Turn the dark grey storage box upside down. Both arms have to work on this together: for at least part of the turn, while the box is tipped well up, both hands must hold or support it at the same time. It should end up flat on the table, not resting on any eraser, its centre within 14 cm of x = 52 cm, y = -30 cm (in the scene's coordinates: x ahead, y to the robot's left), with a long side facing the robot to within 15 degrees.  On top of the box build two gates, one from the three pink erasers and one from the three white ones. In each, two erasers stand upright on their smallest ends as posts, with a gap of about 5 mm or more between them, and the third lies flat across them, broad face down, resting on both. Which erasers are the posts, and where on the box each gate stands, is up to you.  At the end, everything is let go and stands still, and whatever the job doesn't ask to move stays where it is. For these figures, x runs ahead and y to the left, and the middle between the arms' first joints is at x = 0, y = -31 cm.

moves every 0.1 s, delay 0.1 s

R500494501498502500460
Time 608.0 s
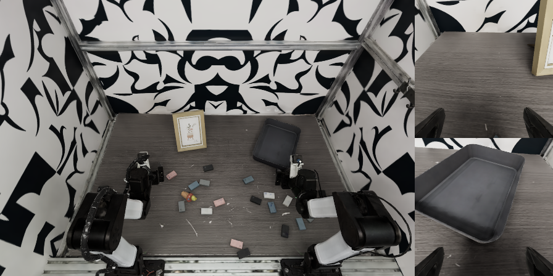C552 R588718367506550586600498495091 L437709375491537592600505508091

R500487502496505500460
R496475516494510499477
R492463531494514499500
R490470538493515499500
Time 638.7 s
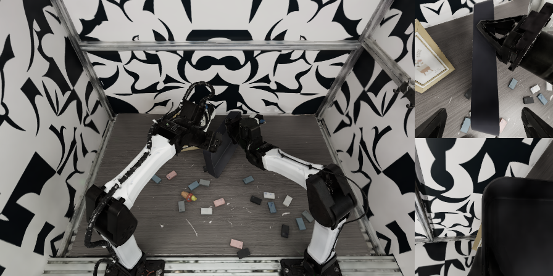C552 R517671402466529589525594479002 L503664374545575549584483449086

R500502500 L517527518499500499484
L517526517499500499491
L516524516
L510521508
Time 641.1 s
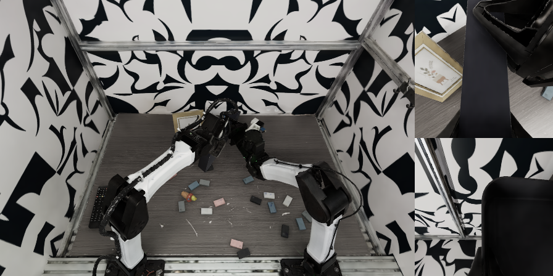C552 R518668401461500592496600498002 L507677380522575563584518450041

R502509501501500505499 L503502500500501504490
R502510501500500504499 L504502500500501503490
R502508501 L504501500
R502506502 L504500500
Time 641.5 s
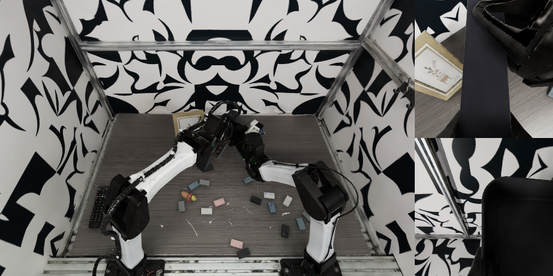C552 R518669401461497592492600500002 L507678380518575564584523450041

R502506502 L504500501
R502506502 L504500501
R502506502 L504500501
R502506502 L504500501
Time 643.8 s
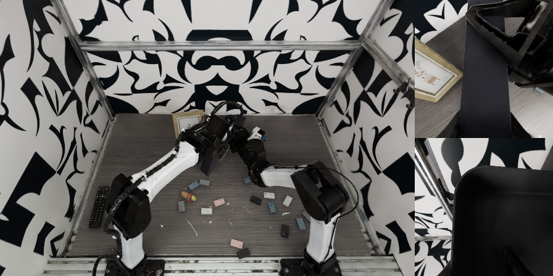C552 R522677395461502592494600495044 L511679377525578558581516443041

R516478462503499501500 L497491521512499509490
R519487468499497499500 L503489523516502510490
R523497472495495497500 L508489524518505512490
R521503476493494495500 L507490522518505512490
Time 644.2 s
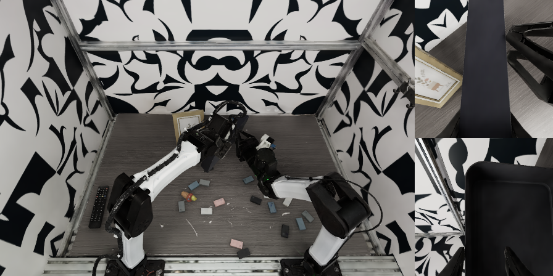C552 R528675385461504592494600494044 L513677379525575562578523441041

R526505481489493493500 L510491522519507513490
R526506484486491491500 L513492521521508514490
R531507483483489489500 L516494521522510515490
R532509481481488488500 L518496520523510516490
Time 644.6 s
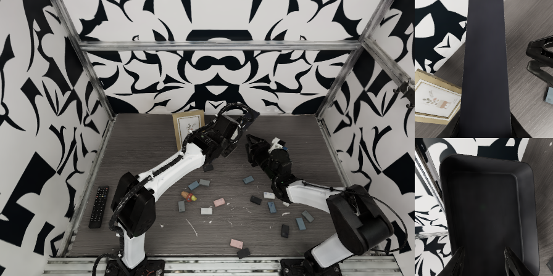C552 R541676380458517589502598482044 L521674382530565570566539436041

R529513478479487487500 L518500519523510516490
R525513477478486487500 L516505519523510517490
R523509475478486488500 L514508520523510517490
R523506473479486488500 L513508521524510517490
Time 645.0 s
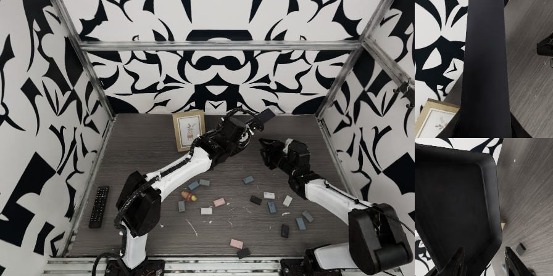C552 R553680377455540580515592463044 L530674385536555575550557435041

R522508469479486488500 L511508523524510516490
R521510466479486488500 L511507523524511515490
R519512463479486489500 L508509523524511514490
R519512462479487489500 L505511523524512514490
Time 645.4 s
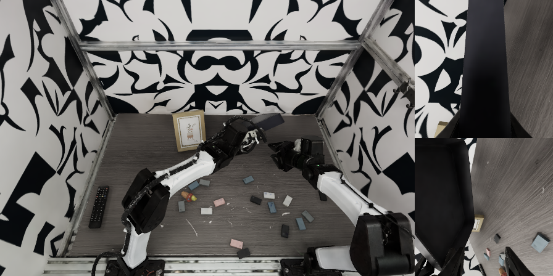C552 R563684371454560565529580447044 L535676389542545579531574441041

R517513460479487489500 L499516522524512514490
R517515460478487489500 L493518524524512513490
R516519458477487489500 L486523524523510512490
R516521457476488489500 L483527523522510511490
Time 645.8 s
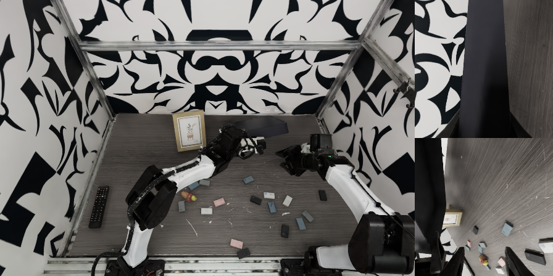C552 R570688363456576548542565437044 L536683393552536578512586451041

R515520455477488489500 L482532519518507508490
R517519456477489489500 L483536516515505506490
R512511466483492491500 L487524512512502503490
R513511467483492491500 L487525509510500501490
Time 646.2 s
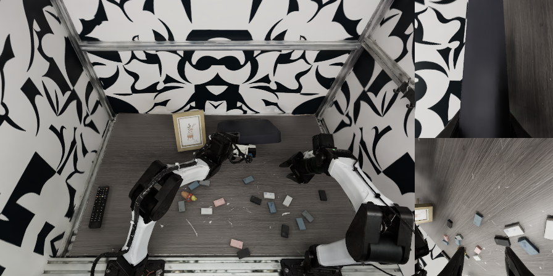C552 R575694354460587527554547430044 L532696397557533576501591459041

R515511465483492490500 L485526509508498499490
R519514463481491489500 L483528508509496499490
R520517461479491488500 L481532508508495500490
R519518463478491488500 L482527505510495502490
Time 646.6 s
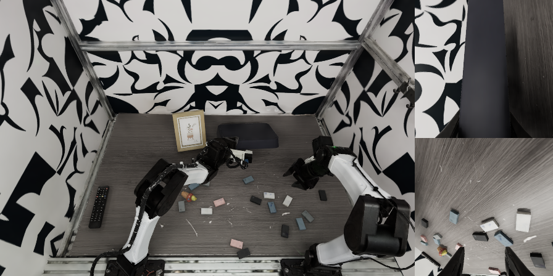C552 R579700347466594510563530429044 L531704397559529575501593463041

R517518466478490487500 L484519503513495502490
R514520473478491487500 L485522501509496506540
R510522479479491488500 L485532499504496510540
R506515485484493491500 L485531499500496510533
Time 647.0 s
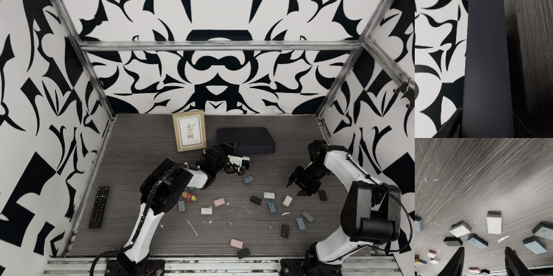C552 R584709342477597490571510430044 L531708397559525576498596471078

R501514488488494493500 L482540497493496515500
R498513491491496495500 L480545496488496520500
R497508493494497496500 L481542496488496519500
R498503493495499497500 L481536495487497521500
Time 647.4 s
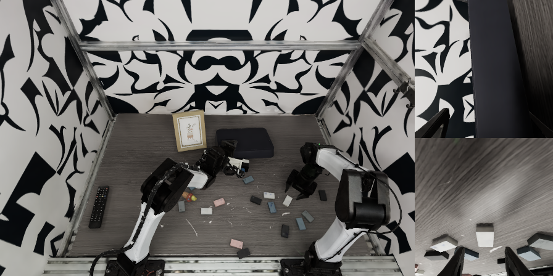C552 R583716341482596481575501433044 L530715396557535574488593466079

R499497492496500498500 L481529495486498522500
R499495490496500498500 L479519491487498521500
R498495489495500499500 L477509488489497518500
R498495488495500499500 L477507487492497515500
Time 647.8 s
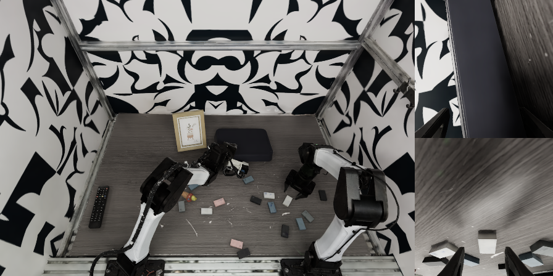C552 R584717342483597482575501434044 L529719395553549569476587458079

R498495488495500499500 L478505488495497512500
R499495490496500499500 L480504490497496509500
R499496493497501499500 L481503490498496508500
R500496496 L480502489499496507500
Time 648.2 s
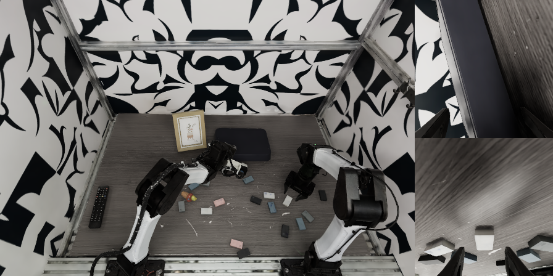C552 R583716340484596478575497434044 L526717392551555566470583454079

R500497499 L480502489499496506500
R500497501 L479502489499495506500
R500497502 L481507491499495506500
R500498502 L482511493498495507500
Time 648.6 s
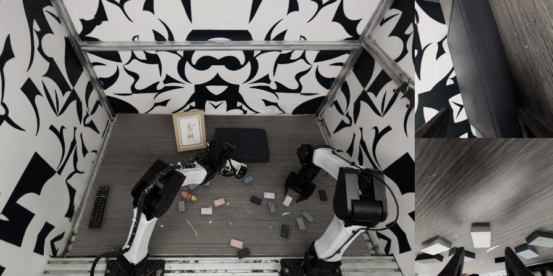C552 R583716339484596476575496434044 L526714390552554566470584455079

R500498502 L482514494498495507500
R500499502 L482514495498495507500
L482514495498495507500
L482514495498495507500
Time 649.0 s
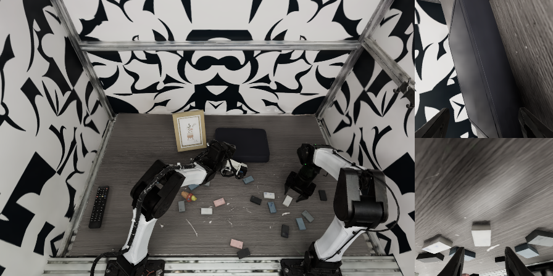C552 R583716339484596477575497434044 L525714390551554567470584455079

L485512496498496506500
L489507498499497504500
L494502500
L497500500
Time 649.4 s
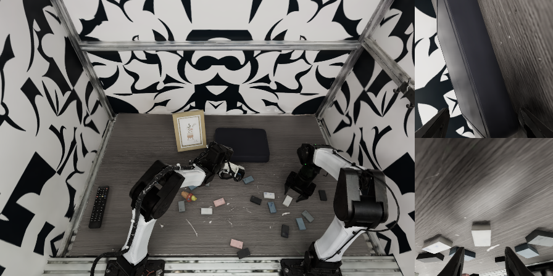C552 R583716339484596477575497434044 L521717388546558568467581452079

hold
hold
hold
hold
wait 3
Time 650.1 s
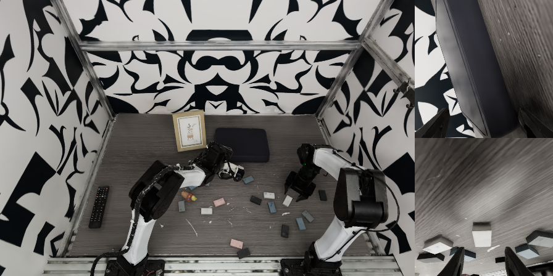C552 R583716339484596478575497434044 L521717388545558568467581452079

L496491493499499500500
L491481485498498501500
L487481474493493502466
L486484467488488503466
L489498463483484505483
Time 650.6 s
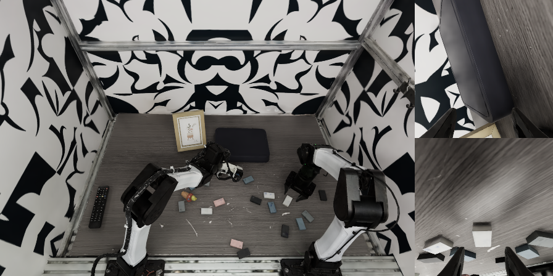C552 R583716339484596478575497434044 L518709383542560568468580449046

L487511461479481507500
L486517463478479509500
L486511466479478509500
L488503467480478508500
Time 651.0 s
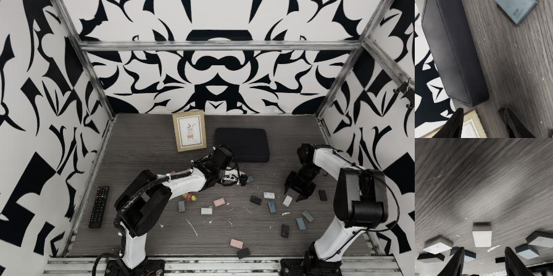C552 R583716339484596478575497434044 L516711370527576560471566430046

L488501466480478507500
L487502464480478508500
L486506462479477509500
L486509461479477510500
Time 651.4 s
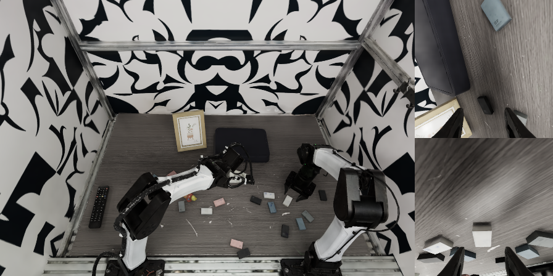C552 R583716339484596478575497434044 L516707361514585550483552416046

L486513460478478512500
L485518459477478513500
L484518458476478514500
L485516458476479513500
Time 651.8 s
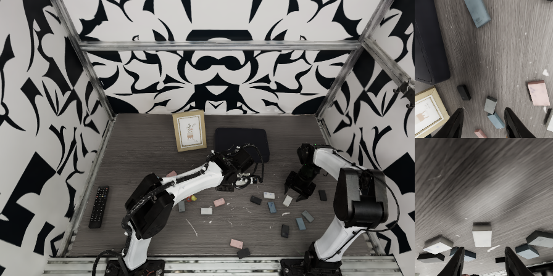C552 R583716339484596478575497434044 L515706351500593536497536407046

L487515458476479513500
L484515454476479513500
L481516451476480513500
L482515460481485512500
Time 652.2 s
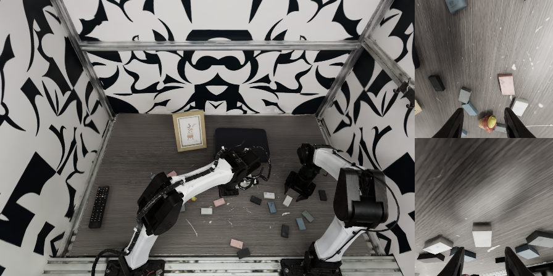C552 R583716339484596478575497434044 L514707341489598517513518402046

L488518471482485511500
L496522481481484511500
L500526490484486510500
L498526493487490509500
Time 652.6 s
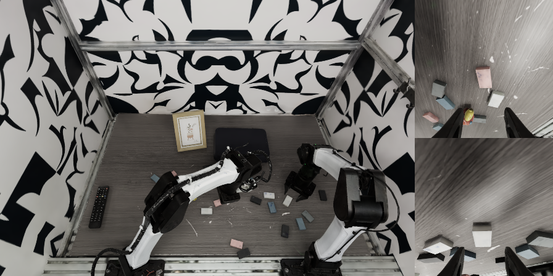C552 R583716339484596478575497434044 L515710336483599501524506403046

L494521496490493508500
L494516499493495507500
L496514500494496506500
L495516499494497507500
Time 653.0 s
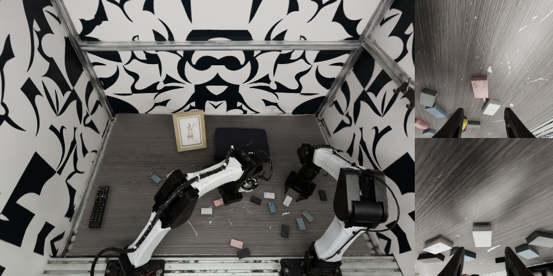C552 R583716339484596478575497434044 L516714337481598497529502404046

L495517499494497507500
L494517500494497507500
L493516499494497507500
L493513497494498506500
